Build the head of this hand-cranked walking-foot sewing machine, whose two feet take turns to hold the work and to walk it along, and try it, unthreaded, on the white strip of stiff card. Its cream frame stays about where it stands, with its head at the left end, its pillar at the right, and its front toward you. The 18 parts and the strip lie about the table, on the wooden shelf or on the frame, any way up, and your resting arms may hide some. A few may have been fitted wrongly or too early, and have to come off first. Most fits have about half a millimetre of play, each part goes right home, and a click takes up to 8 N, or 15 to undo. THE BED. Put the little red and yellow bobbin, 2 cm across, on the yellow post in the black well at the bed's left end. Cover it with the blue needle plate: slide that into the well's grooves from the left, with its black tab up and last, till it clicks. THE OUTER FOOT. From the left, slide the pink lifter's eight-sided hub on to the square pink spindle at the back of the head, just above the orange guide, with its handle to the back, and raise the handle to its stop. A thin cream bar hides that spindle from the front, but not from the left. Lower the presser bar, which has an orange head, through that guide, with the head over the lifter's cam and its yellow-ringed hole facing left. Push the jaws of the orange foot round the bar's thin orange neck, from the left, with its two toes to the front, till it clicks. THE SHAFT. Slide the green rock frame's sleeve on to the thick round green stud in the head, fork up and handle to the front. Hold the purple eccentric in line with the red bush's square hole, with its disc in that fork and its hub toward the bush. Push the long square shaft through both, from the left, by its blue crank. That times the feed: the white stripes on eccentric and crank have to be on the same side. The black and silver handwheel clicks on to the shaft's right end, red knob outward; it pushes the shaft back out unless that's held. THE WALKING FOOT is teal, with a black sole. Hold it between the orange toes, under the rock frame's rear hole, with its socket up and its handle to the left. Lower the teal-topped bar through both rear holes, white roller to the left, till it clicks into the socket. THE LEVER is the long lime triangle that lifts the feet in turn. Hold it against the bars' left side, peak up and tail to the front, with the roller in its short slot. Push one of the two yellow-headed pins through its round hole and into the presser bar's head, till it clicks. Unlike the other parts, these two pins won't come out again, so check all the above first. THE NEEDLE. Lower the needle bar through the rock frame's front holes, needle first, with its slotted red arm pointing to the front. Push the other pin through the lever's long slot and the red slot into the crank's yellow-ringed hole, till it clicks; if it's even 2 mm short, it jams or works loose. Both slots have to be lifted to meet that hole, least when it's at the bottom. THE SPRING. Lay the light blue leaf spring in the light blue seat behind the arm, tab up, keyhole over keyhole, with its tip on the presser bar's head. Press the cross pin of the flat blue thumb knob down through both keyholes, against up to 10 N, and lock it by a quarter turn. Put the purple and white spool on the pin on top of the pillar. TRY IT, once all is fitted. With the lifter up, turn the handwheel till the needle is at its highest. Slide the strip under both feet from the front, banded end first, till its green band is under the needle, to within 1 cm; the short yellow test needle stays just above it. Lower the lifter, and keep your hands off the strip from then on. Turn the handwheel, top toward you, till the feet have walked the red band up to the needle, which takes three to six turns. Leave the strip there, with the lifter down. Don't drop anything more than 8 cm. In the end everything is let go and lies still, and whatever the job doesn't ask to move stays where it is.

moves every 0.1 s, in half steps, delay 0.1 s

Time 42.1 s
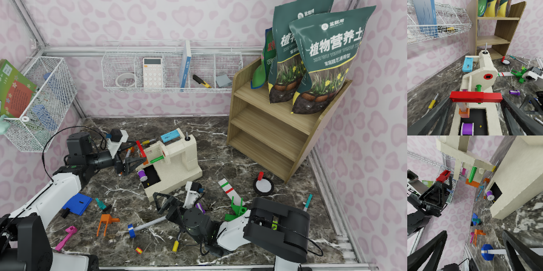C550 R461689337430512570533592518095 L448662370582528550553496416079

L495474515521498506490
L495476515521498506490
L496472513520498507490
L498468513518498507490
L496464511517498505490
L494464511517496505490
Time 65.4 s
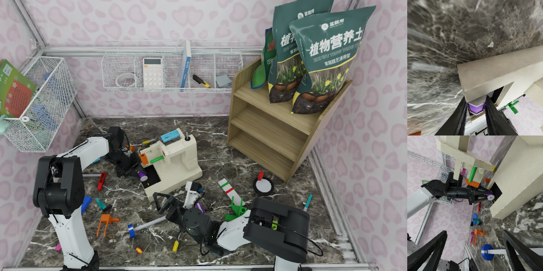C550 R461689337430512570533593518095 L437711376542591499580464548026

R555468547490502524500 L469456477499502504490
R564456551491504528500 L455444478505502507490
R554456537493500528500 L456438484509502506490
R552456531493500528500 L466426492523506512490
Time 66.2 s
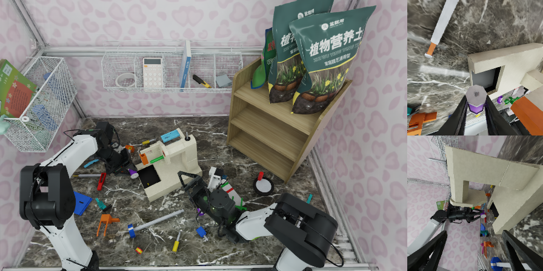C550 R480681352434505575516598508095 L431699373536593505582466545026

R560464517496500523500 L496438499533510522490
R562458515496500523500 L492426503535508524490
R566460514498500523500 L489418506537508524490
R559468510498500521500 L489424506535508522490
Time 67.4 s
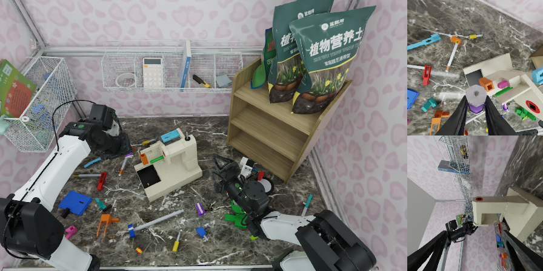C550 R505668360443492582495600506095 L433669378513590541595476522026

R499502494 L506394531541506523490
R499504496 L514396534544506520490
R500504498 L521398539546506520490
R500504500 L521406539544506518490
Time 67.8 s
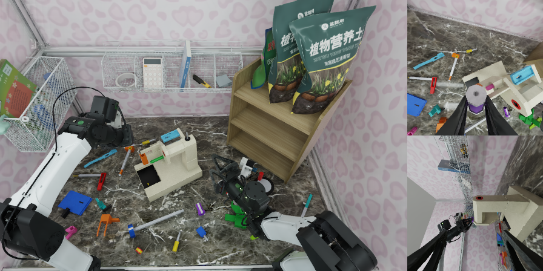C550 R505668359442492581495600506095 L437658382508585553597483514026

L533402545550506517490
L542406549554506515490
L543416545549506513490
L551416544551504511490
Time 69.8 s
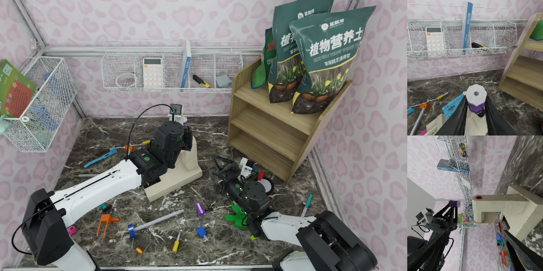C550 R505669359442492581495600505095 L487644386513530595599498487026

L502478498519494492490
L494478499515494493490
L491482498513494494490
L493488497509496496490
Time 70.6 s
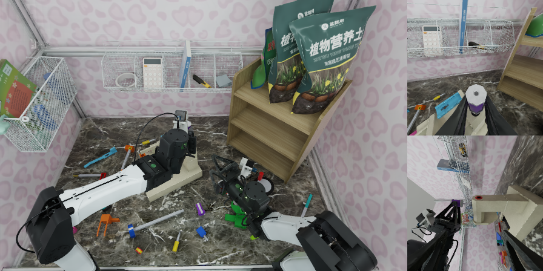C550 R505669359442492581495600505095 L489648385513527595599498487026

L493480497509496496490
L495478497509496494490
L495478497509496494490
L495478497509496494490
L495480497509498496490
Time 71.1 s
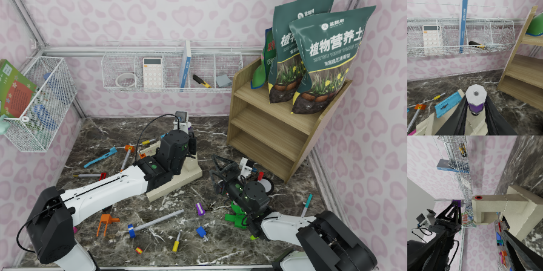C550 R505669359442493581495600505095 L489648385513526596599498487026

L496480499508498497490
L496480499506498497490
L496482499
L496484499
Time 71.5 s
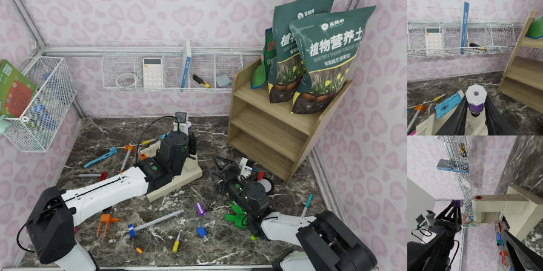C550 R505669359442493581495600505095 L489648385512524596599498488026

L498486498
L497488496
L498490498
L498492498
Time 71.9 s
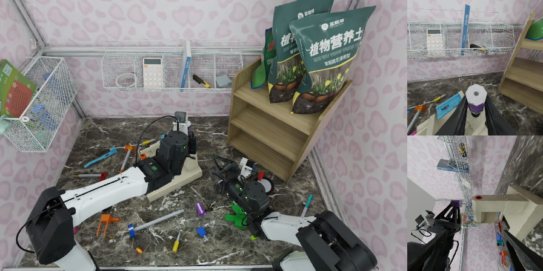C550 R505669359442493581495600505095 L489646385512523597599498489026

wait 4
L500504502
L502508502502500498490
L502514502
L502518502
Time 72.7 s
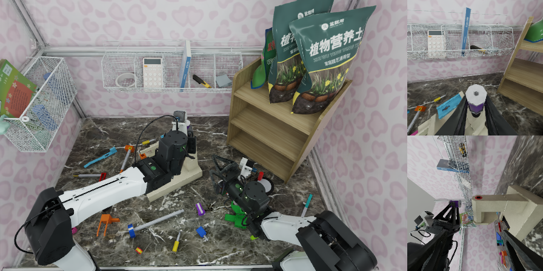C550 R505669359442493581495600505095 L488646384512522597599497489026

L502528500
L502532500
L502534502
L502534502
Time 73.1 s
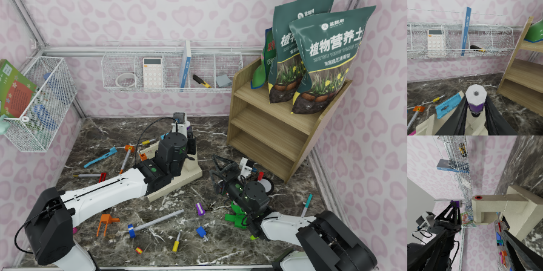C550 R505669359442493581495600505095 L488647384512521597599496489026

L502534502
L503538504
L503540504
L505542503
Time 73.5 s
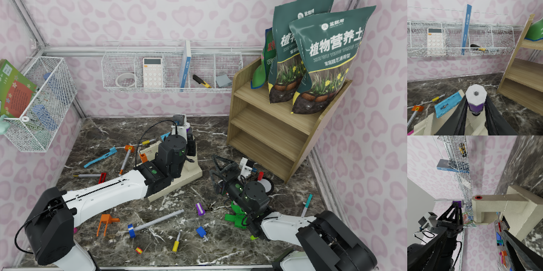C550 R505669359442493581495600505095 L488648384512520597599495489026

L505546503
L505550503495500505490
L505556503493500507490
L503562504491500508490
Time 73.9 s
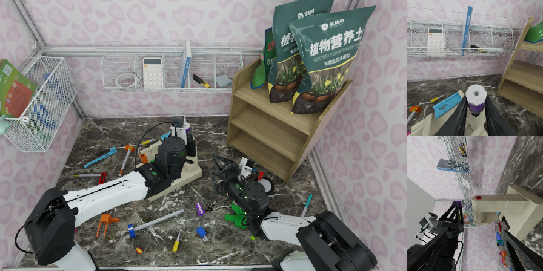C550 R505669359442493581495600505095 L488649384513518598599494488026

L503564504492500510490
L503564504490502510490
L503562504490500510490
L503558504490500510490
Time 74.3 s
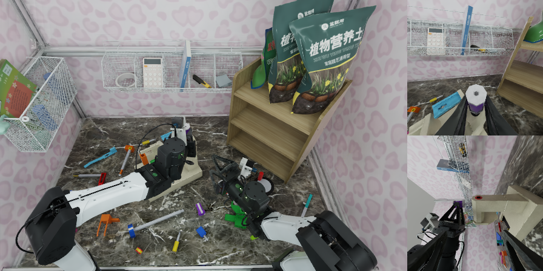C550 R505669359442493581495600505095 L488649384513517598599493488026

L503558504490500510490
L503556504490500510490
L502548502492500510490
L502524502495500505490
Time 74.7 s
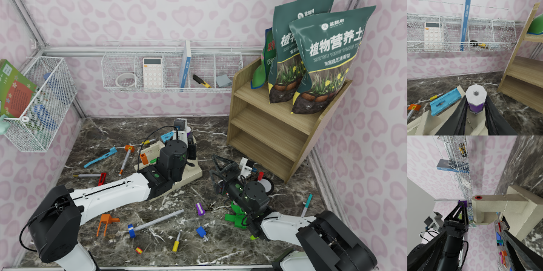C550 R505669359442493581495600505095 L488654384512520597599495488026

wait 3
L500500500
hold
L500500500500500500528
L500500500500500500528
L500500500500500500523
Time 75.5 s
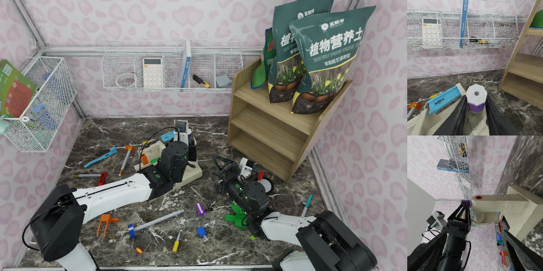C550 R505669359442493581495600505095 L489657384512522597599497489029

L500496500
L500494500
L500494502
L500494502
L502494500
L502494500
L500494500
L500494502
L500494500
L500496500
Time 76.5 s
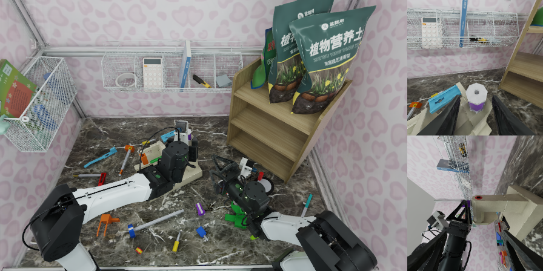C550 R505669359442493581495600505095 L488657384512523597599498489053

hold
hold
hold
hold
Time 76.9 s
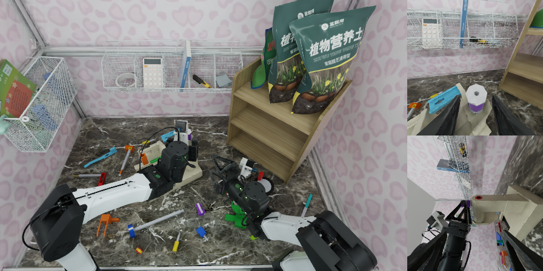C550 R505669359442493581495600505095 L489657384512522597599497489053

hold
L494502479496498503500
L486504456495498505500
L485512430488502510500
L484512411484506513500
L483506432486506511500
L482524436479508516500
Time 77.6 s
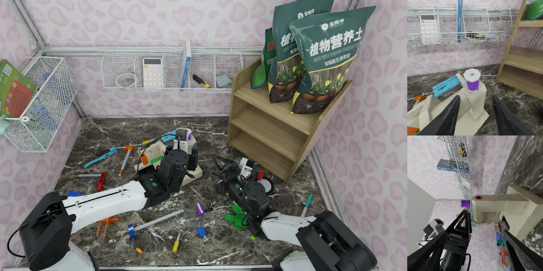C550 R505669359442493581495600505095 L489658375515527595599500485053

L484546436470514524500
L481562428462518527500
L479566420458522528500
L467570423454520527489
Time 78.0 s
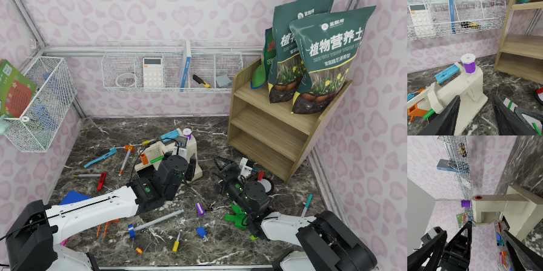C550 R505669359442493581495600505095 L488662366518539590597506478053

L458574424452518527489
L447576424450516527494
L440578426450516527500
L436574426448514526500
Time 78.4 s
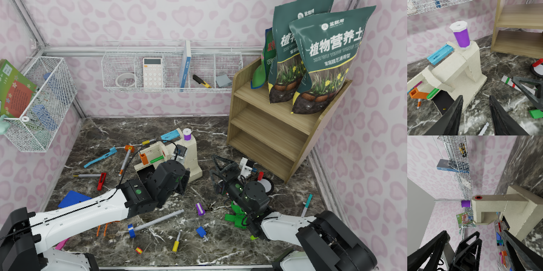C550 R505669359442493581495600505095 L484670357521558579594511467043

L430572429447510524500
L428564432447508524500
L430558429447508522500
L434550429447508522500
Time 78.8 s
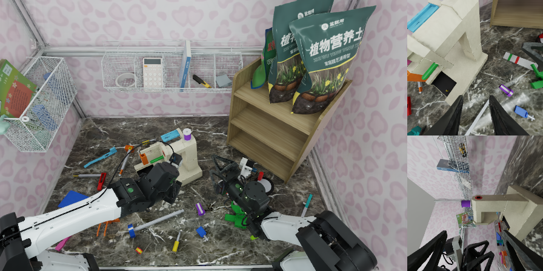C550 R505669359442493581495600505095 L478678350519574565591512459043

L438542428447508522500
L444532429449508520500
L450526430451508519500
L452528429451508521500
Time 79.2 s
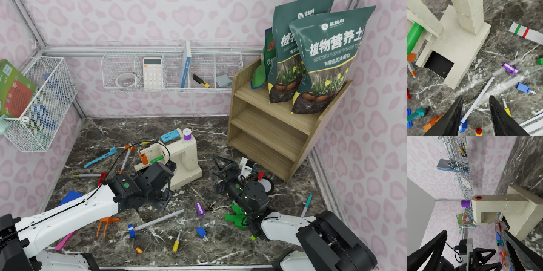C550 R505669359442493581495600505095 L469687340513590543588509454043

L454532425449510524500
L453534421447508524500
L453534419449508524500
L452534413449506524500
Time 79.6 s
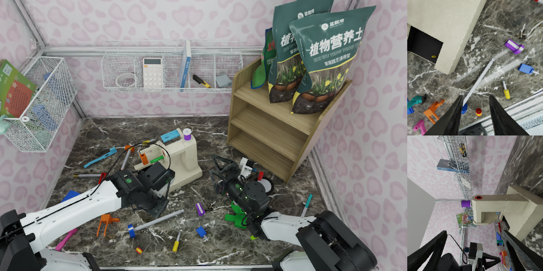C550 R505669359442493581495600505095 L464692332506597522586507449043

L451536409450506526500
L446540406448504528500
L441544403451502529500
L448534418458502526500
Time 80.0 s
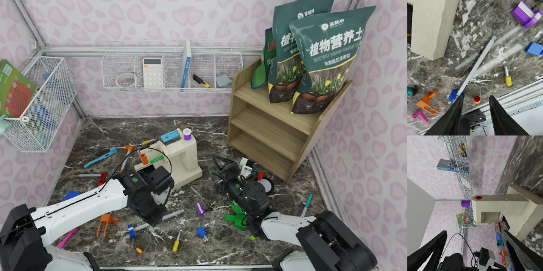C550 R505669359442493581495600505095 L460698323498600503585504447043

L450524426464500525500
L457518433467500522500
L455520433469500522500
L456516437471500522500
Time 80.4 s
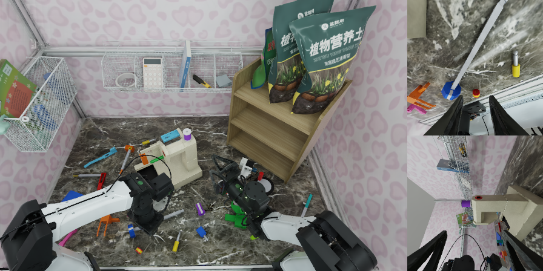C550 R505669359442493581495600505095 L457704316490599491584503446043

L462508450477498518500
L467504455479498518500
L465504456479498518500
L463506454479498518500
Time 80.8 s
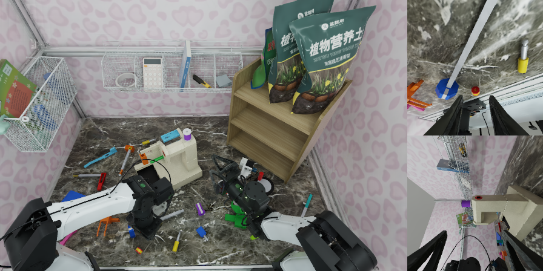C550 R505669359442493581495600505095 L455706313487598486584503445043

L461506452479498520500
L463506454479498520500
L463504454479498520500
L466500459481498518500
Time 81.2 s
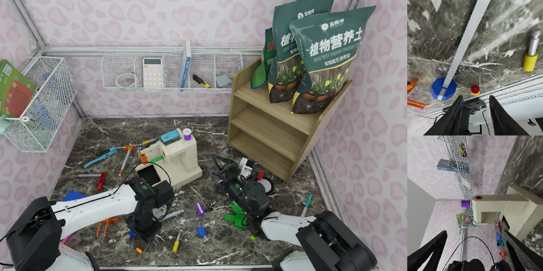C550 R505669359442493581495600505095 L453708310484597482583504445043

L469496463483498515500
L470494467484498515500
L470494467484498515500
L470494467484498515500
L470494467484498515500
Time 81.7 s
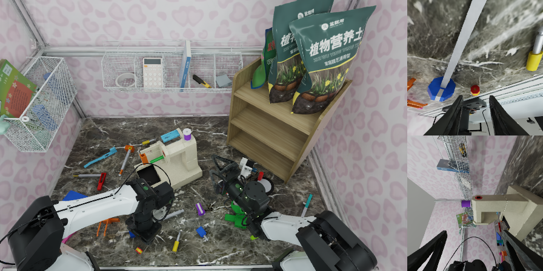C550 R505669359442493581495600505095 L453709310483597481583504445042

L472492471486498513500
L480492477490498510500
L485494484493498507500
L490496492497500505500
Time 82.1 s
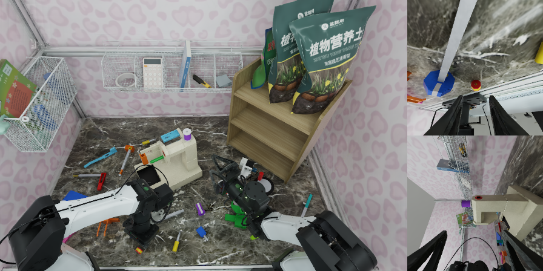C550 R505669359442493581495600505095 L450708306479595476584505445042

L495498497
hold
hold
hold
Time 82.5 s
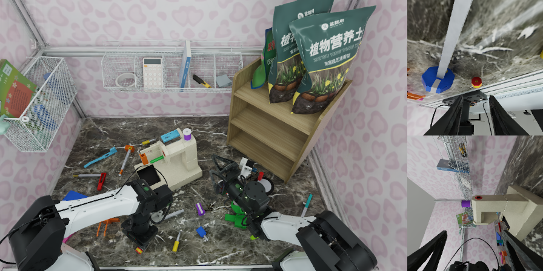C550 R505669359442493581495600505095 L449708305477594474584505445042

hold
L504518501502498498500
L509534502503494495500
L511532504503494495500
L513534506505496493500
L513532506504496491500
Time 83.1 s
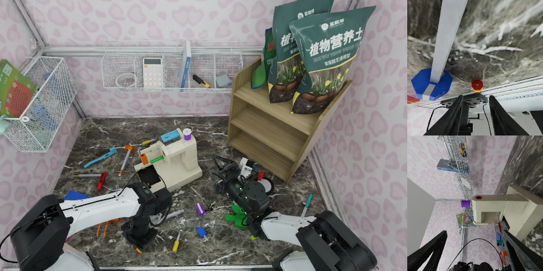C550 R505669359442493581495600505095 L448712304476593473584506447042

L509532502505498493500
L509528502503498495500
L511524504503498495500
L509522502
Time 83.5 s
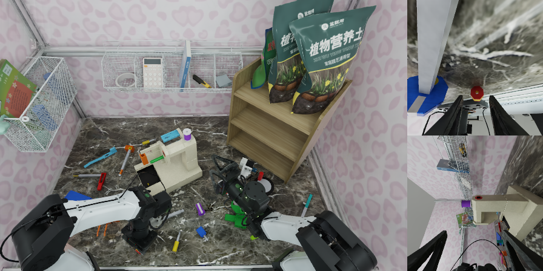C550 R505669359442493581495600505095 L447716303477593473585506447042

L506520501
L506516501
L507510503501500496500
L507506503
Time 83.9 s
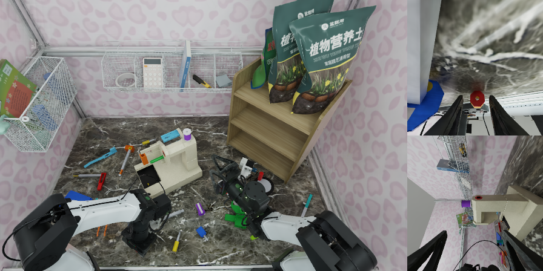C550 R505669359442493581495600505095 L447718302477593472585506447042

L507504505
L507504505
L507504505502500498460
L507504505502500498460
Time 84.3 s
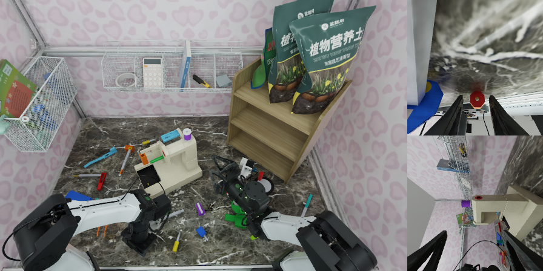C550 R505669359442493581495600505095 L446718302477593472585506448032

L507504505502500498480
L507502505502500498479
L507502505502500498479
L507502505
L507502505
L507502505
L507502505
L507502505
L507502505
L507502505
L507502505
R475512486495490495500 L504484499500500498490
R449526475490478490500 L499466494496500499490
R449528477490478488500 L499464494
R435532465487472486500 L506452499498502488490
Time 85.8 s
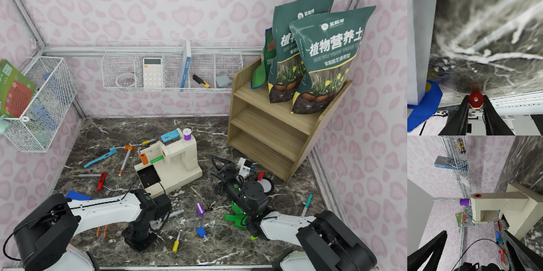C550 R502669358439494579496600504095 L447717302477593472585505448021

R429536458487468482500 L511446504498502478490
R438532463489472486500 L511452504498502480490
R435534457487470484500 L512466512501502471490
R432536451487470484500 L515482514502504465490
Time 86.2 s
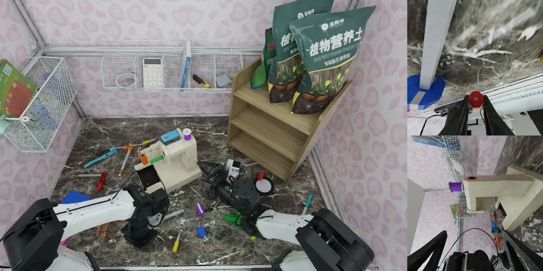C550 R493672353429501571501600500095 L450712304486595473585497448021

R441530456489472486500 L510488512502504469490
R440530450489470486500 L513492514506506466490
R437532446489470484500 L513494518507506462490
R446526451490474488500 L511494516506504466490
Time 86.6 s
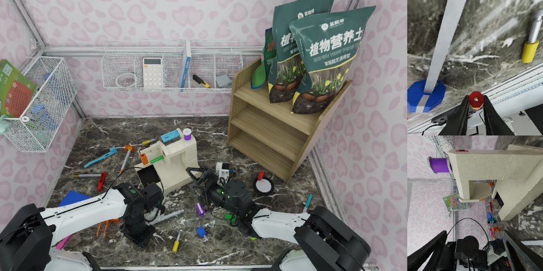C550 R484675347421508561507600496095 L452711306501597474584486448021

R443524445490472488500 L512488522512506463490
R442526441489470486500 L515486528515508459490
R452522450492474487500 L512486522512506465490
R454518449494476491500 L511482528516508465490
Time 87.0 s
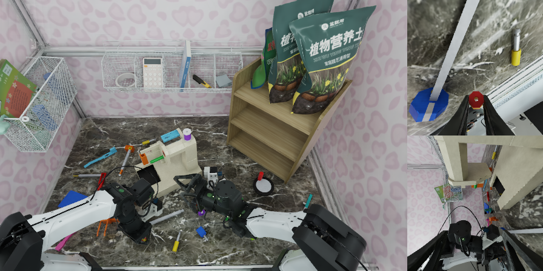C550 R475677339414514549513599494095 L453710309517596478581474448022

R456514449496476491500 L514476534521510460490
R464512458497480492500 L511468547529508456490
R478508471497486494500 L512462555532510453490
R493508485497492496500 L512456567536514455490
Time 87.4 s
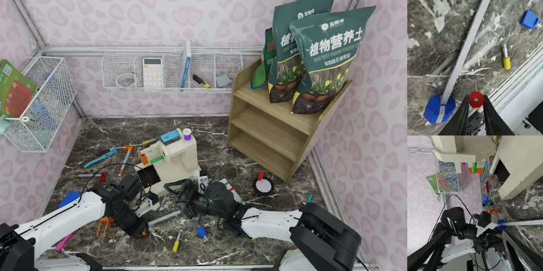C550 R469678333410517541516599494095 L453706315533594486576466445022

R495510487497494496500 L513454573541516456490
R496508489 L513452579545518457490
R496508489 L514446587549520458490
R496506491 L513444595553522458490
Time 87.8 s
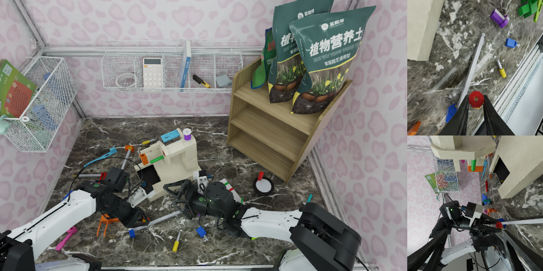C550 R469678333410518540517598494095 L453702325549587499568461438022

R497506492 L513446603556524459490
R497504494 L514450607556526461490
L512452608558528463490
L511458604561528464490
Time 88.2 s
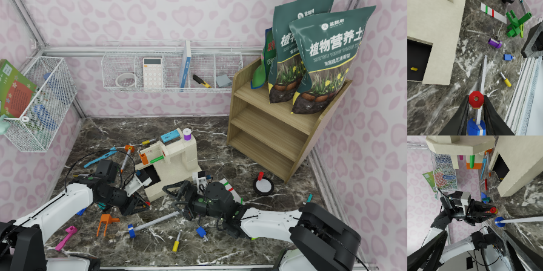C550 R468679332409519538518598493095 L452698337563577510557463427022

L506462601563528464490
L504468591561528466490
L500470587561526466490
L498472576557522469490
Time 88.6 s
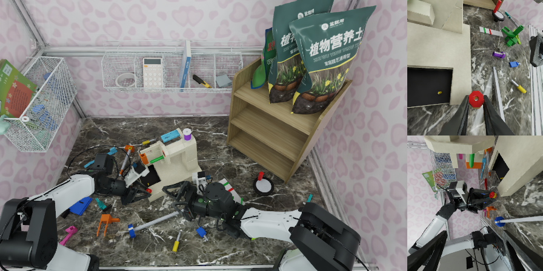C550 R468679331409519538518598493095 L452699349575564517545471416021

L494474568556520471490
L492476556550516474490
L491478550547514477490
L490476543543512480490
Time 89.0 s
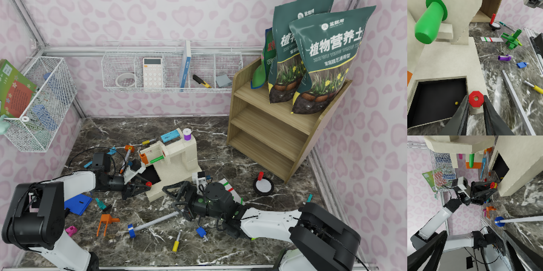C550 R468679331409519538518598493095 L450701356582552522536481409021

L491476538541512480490
L488480535539510483490
L488482533536508483490
L491480528530506486490
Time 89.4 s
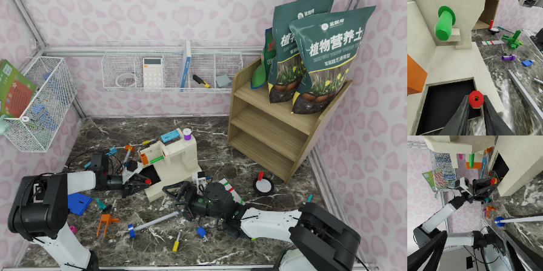C550 R468679331409519538518598493095 L448702360586544525532490406021

L493482520524506489490
L495484515519504490490
L492492512515504491490
L492496512513502494490
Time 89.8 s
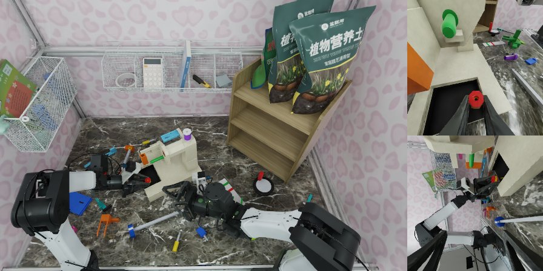C550 R468679331409519538518598493095 L448703361588540526531494405021

L492498510511502494490
L494492509511502494490
L493488507511502494490
L495484507511502494490
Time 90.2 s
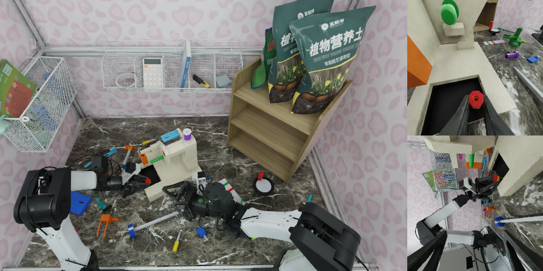C550 R468679331409519538518598493095 L447705362588539526530495405022

L495484507511502494490
L495484507509502494490
L495484505509502494490
L497486505507502495490
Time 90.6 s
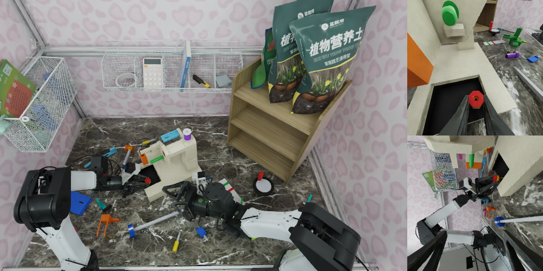C550 R468679331409519538518598493095 L447705362588539526530496405022

L499488504506500497490
L499492504
L499494504
L498496502
